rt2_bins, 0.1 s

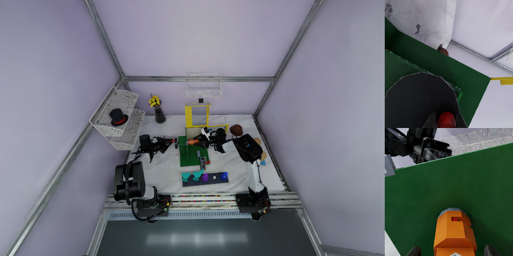R 357 44 132, -8 100 0, 97 8 -21, 51. L 349 216 153, 57 -77 -28, 47 4 88, 16. Camera -126 80 892, 62 -2 -78, -2 -100 1

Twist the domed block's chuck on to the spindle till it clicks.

0 128 128 127 128 129 128 114 128 128 128 128 128 128 254
